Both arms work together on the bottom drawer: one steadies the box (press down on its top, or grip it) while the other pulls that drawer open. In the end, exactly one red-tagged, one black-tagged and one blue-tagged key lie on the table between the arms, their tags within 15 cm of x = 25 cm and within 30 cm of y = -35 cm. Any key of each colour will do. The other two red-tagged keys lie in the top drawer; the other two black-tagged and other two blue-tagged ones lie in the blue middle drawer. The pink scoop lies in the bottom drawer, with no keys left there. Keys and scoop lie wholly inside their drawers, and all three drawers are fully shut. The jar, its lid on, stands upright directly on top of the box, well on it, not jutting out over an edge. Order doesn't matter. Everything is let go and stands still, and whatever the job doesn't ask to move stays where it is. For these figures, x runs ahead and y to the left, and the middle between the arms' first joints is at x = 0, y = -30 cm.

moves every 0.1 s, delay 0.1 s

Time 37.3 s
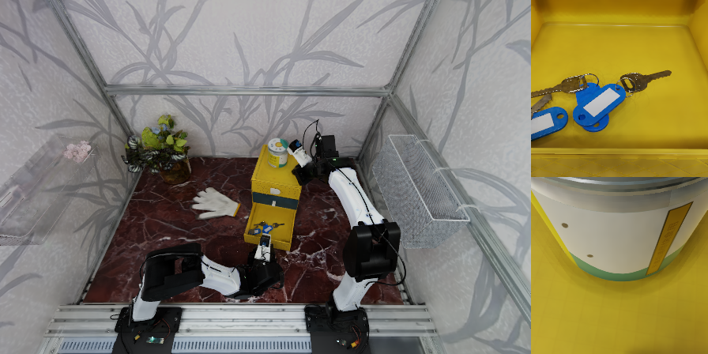C551 R530665394452571552574501567000 L507712342519538590598501479036

R501468498503500500500 L494500490
R500468501507500501500 L496500495
R499467505510500502500 L497500499
R498467507511500502500 L498500501
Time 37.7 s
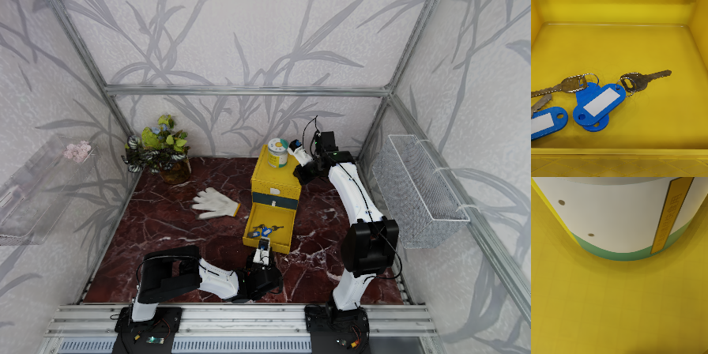C551 R531665392454576546575505566000 L506712339520539590598501478036

R498467507511499502500
R498467507512499502500
R498468508512499502500
R497471508512499502500
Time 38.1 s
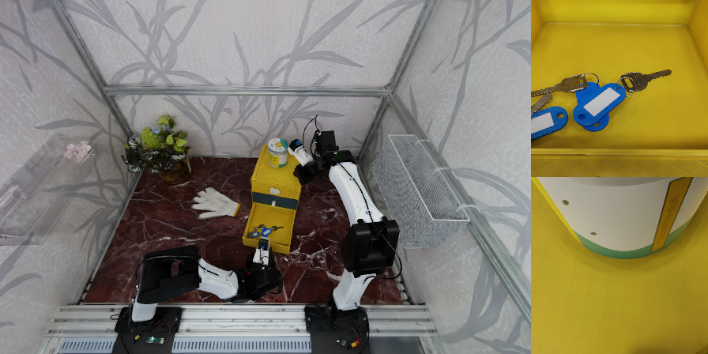C551 R531663392454576546575504566000 L506712339520539590598501478036

R497474507511499502500
R498478505509499502500
R498485503506499502500
R498493502503499501500
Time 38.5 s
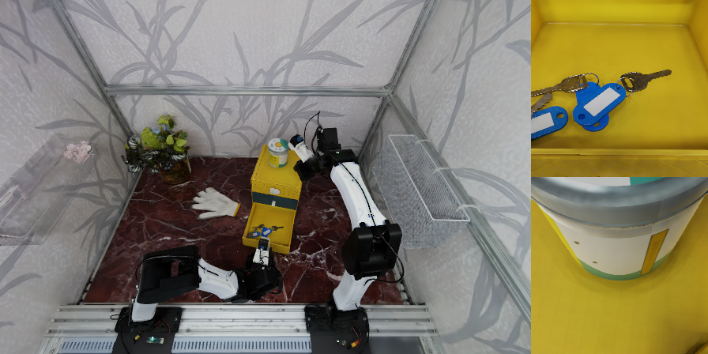C551 R531658393454571552575500566000 L506712339520539590598501478036

R498500500
R499503499
R499503499
R499503499
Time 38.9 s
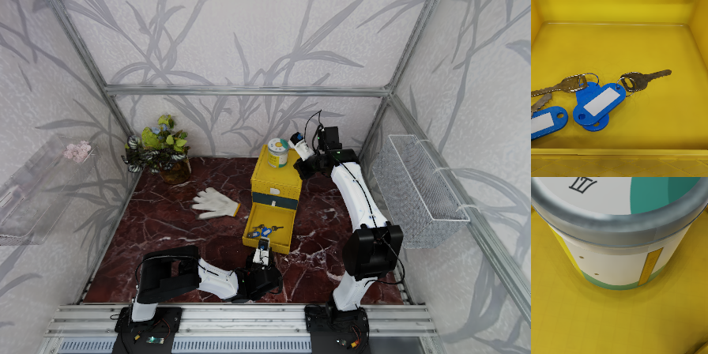C551 R531656394453570554574499567000 L506712339520539590598501478036

R500504499
R501503500
R500503500
R500503500
R500503500
R501503500
R500503500 L500500500499500500516
R500503500 L500500500499500500516
R500503500 L500500499500500500515
R500503500 L501497500
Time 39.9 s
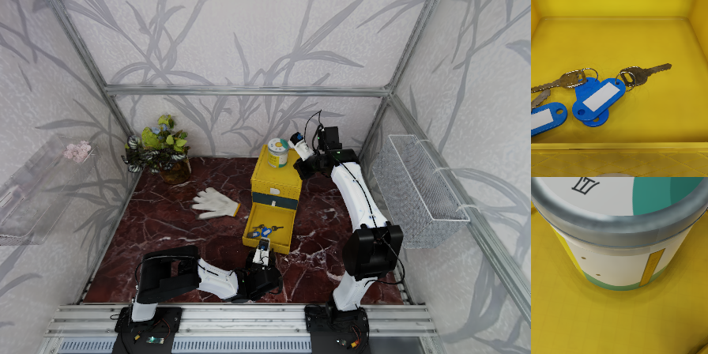C551 R531656394452570554574499567000 L506713338520541589597502477050

R500503500 L501496501501498497500
R500503500 L501496502501498497500
R500503500 L501496502501498497500
R500503500 L501496502501498497500
R500503500 L501496502501498497500
R500503500 L501496502501498497500
R500503500 L500487494500499498500
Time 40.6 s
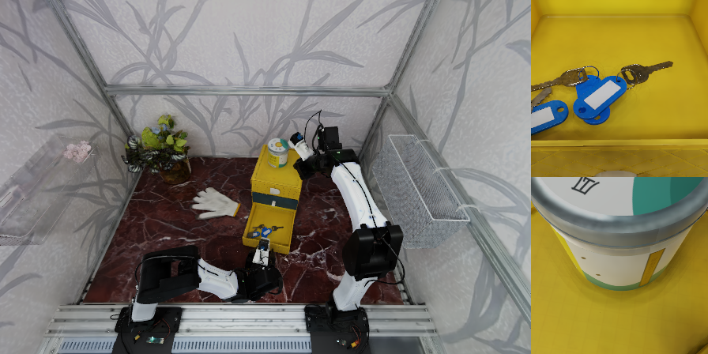C551 R531656394452570554574499567000 L505713338520541589597502478050

R500502500 L498480486499499499500
L498469488492500501500
L499465492485500504500
L498469502477504509500
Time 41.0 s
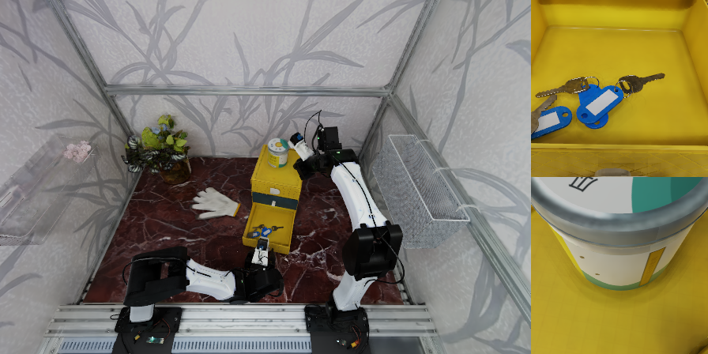C551 R531656394453570553574499567000 L506705336521542589598498478050

L494479506472508514500
L488497511470516521487
L488510510469523524487
L490518508470530525492
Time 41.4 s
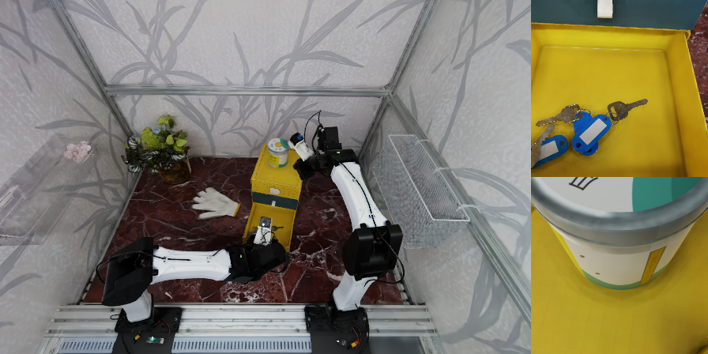C551 R531657394453570553574499567000 L507692343522563575596498473039

L494518507471535524500
L498516507473538522500
L501518507473540521500
L500525505473540521500
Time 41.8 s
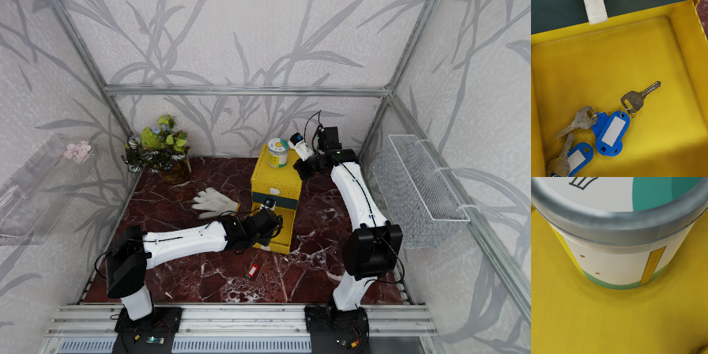C551 R531657394453570553574499567000 L505689351527581553586505448038

L498528503472540522500
L496526498475536519500
L495523494477532516500
L493521486482523512500
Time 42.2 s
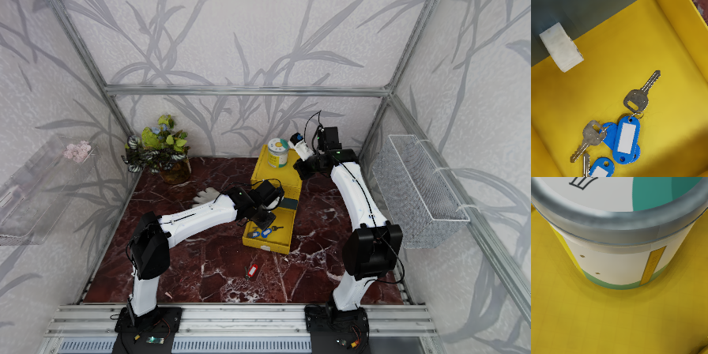C551 R531657394453570553574499567000 L506691358526591532568506427038

L494519483486516509500
L495518482489510506500
L498515487491507504500
L501514491493505502500
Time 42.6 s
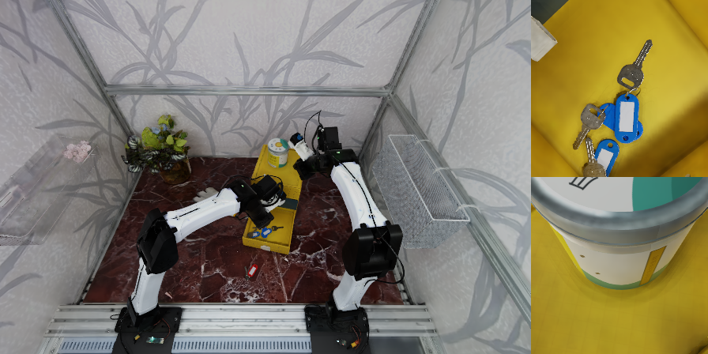C551 R531657394453570553574499567000 L503693356522595521558504419038

L502513492494504502500
L501512494495503502500
L500508496497502501500
L501502498
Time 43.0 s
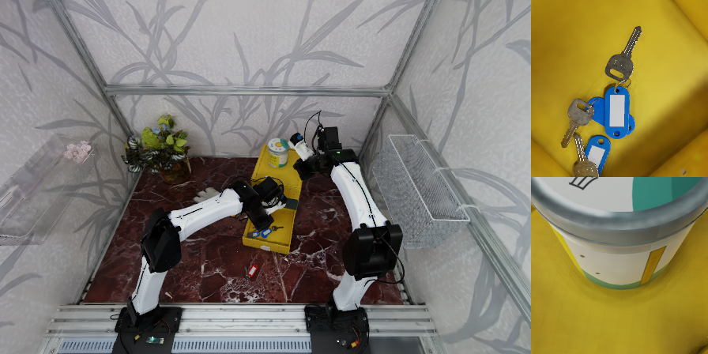C551 R531657394453570553574499567000 L504697354520597515555501416038

hold
hold
hold
L505512505500501500495
L510525509500503500495
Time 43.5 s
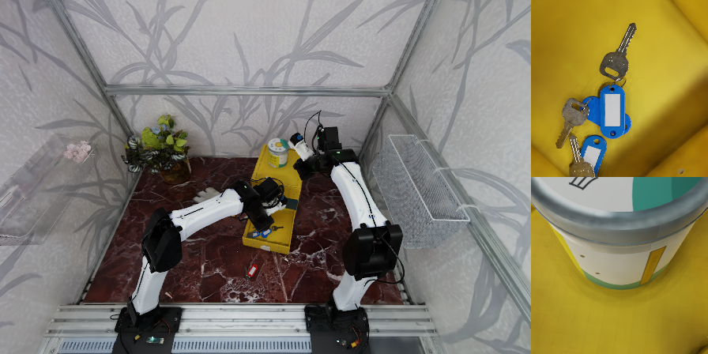C551 R531657394453570553574499567000 L504697354521597514554501416036

L514540512500504501500
L516548514500504501500
L512542512500503500500
L509532509
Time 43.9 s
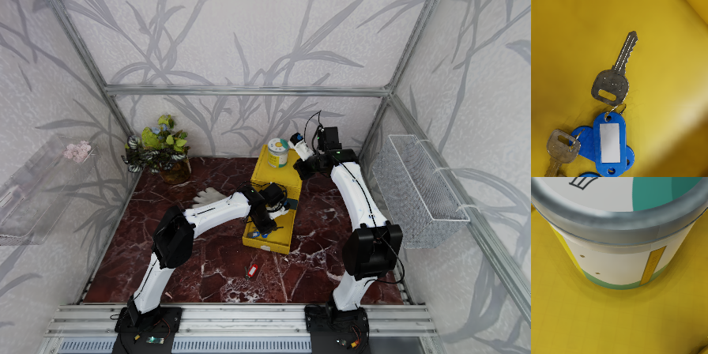C551 R531657394453570553574499567000 L507709356518598511551500414034

L505517507502501498500
L502510505
L500508503
L499508502
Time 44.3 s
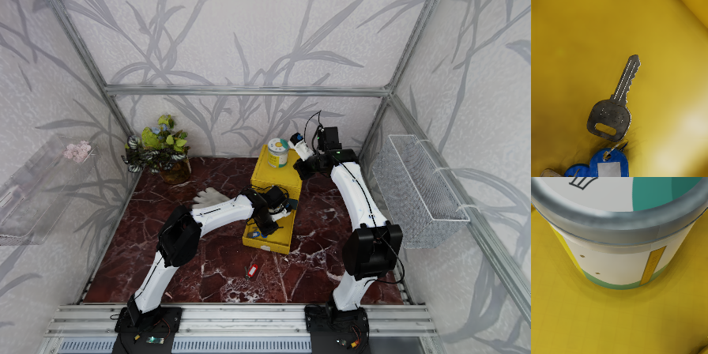C551 R531657394453570553574499567000 L509713358521597513550501413034

L497508501
L497508500
L496513500
L497517499
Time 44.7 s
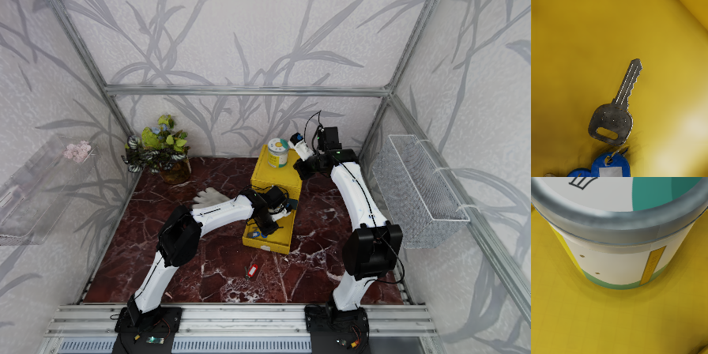C551 R531657394453570553574499567000 L509714358520597513550501413034

L498516499
L500513500
L501507501
L501504501
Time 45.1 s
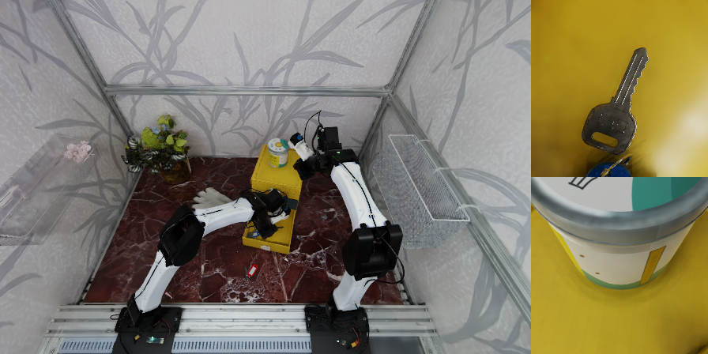C551 R531657394453570553574499567000 L508718357520597512550501413034

L500504500500500500465
L499504499500500500465
L499504496499500501479
L499504496499500501479
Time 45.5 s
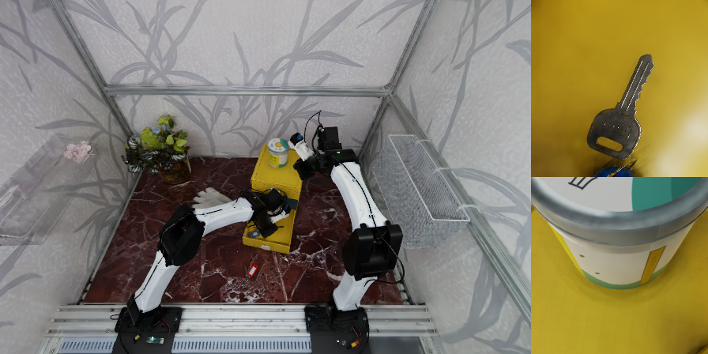C551 R531657394453570553574499567000 L508718359521597514551501414021

L499504495499500501479
L498494496
L498485497
L498478497
L499470498
L501472500
L503475502
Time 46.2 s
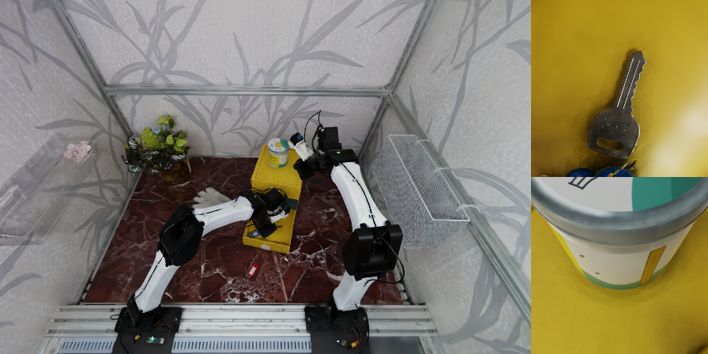C551 R531657394453570553574499567000 L507716358519598512551501414021

L502481501
L503482501
L504482503502500497490
L505481503502500497490
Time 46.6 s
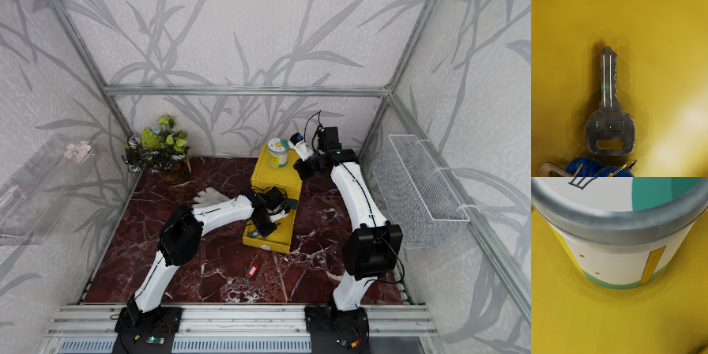C551 R531657394453570553574499567000 L507715358517598511551501414021

L505482503502500497490
L504484503502500497490
L502489502
L500492501
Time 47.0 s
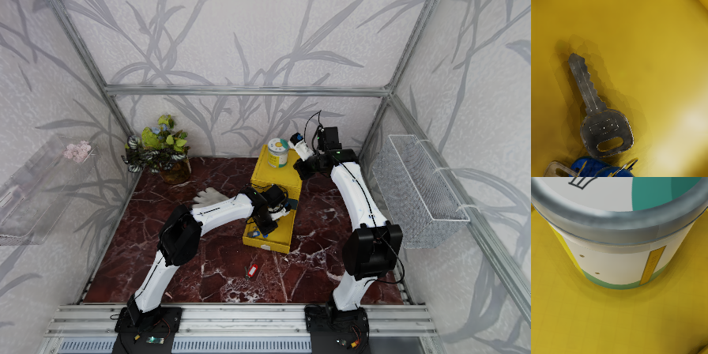C551 R531657394453570553574499567000 L508713358519598512550501414021

L501493500
L501495500
hold
hold
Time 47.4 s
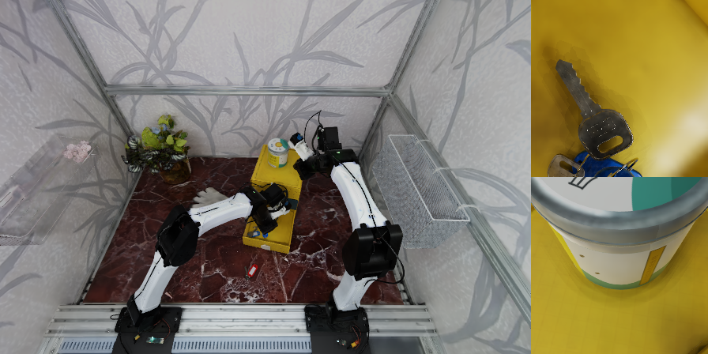C551 R531657394453570553574499567000 L508710358520597513550501414021

L500502500
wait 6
L500502500
L499488496
L498474491
L490454485
L485436480
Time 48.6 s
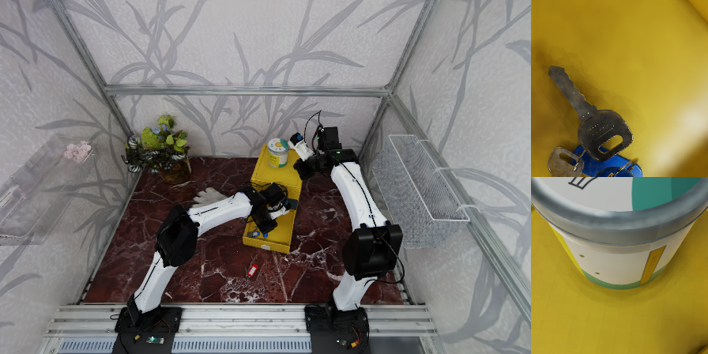C551 R531657394453570553574499567000 L507708357519597512550501414021

L465446479502499497490
L447465480502499496490
L431493480501499497490
L430507489502500496490
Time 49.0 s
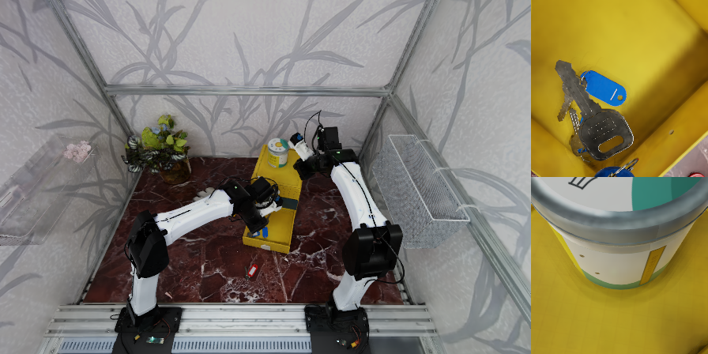C551 R531657394453570553574499567000 L496691349523596514550500414021

L437518496504501495490
L445522496505503494490
L457533498505504494490
L466542500505504495490
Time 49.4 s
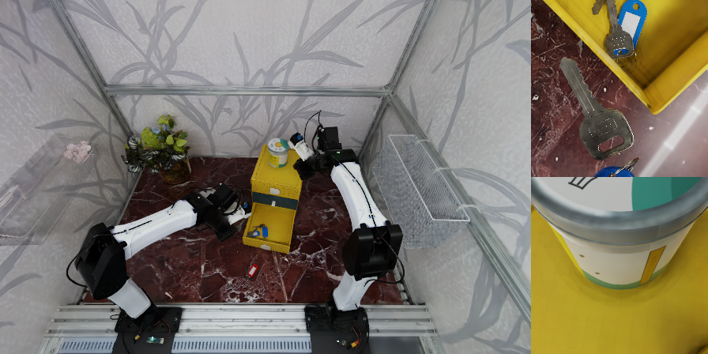C551 R531657394453570553574499567000 L471697345525596515554499416021

L479542502504504496490
L487537504504504497490
L497527507505504496490
L501524508505503496490
